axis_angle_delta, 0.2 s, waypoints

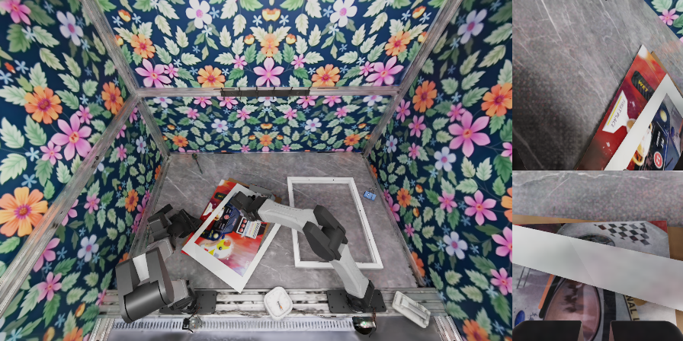R 345 69 23, 64 -7 -77, -28 -95 -14, 0. L 291 321 30, 78 -25 -56, 19 -77 61, 46. Camera -103 47 903, 63 1 -78, 0 -100 -1

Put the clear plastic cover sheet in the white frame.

right position: -0.6 1.0 -0.6; rotation: 0.69 0.70 0.17 2.7
left position: -0.2 -0.1 1.3; rotation: -0.96 -0.27 0.09 4.6; gripper: 4.6
